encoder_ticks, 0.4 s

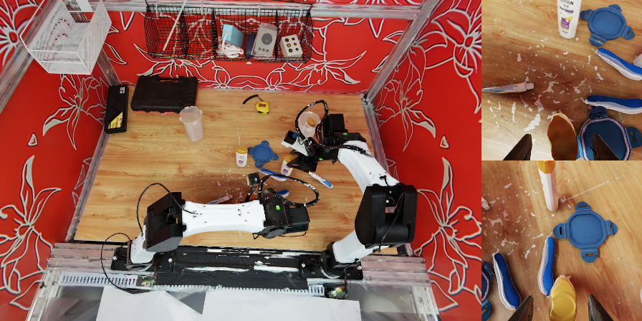R joints 5 93 66 -46 -36 -61, 334 -180 120, 20 61 -77, 95 -31 0, 50. L joints -81 118 99 -76 -39 -97, 171 -49 119, 62 18 -77, 28 -96 0, 52. Camera -112 -10 908, 48 1 -88, 4 -100 1
2110,3104,2797,1527,1639,1349,50,1123,3393,3180,1180,1599,941,52

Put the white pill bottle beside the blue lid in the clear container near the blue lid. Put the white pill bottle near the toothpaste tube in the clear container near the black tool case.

2110,3104,2797,1527,1639,1349,9,1123,3393,3181,1180,1599,943,12
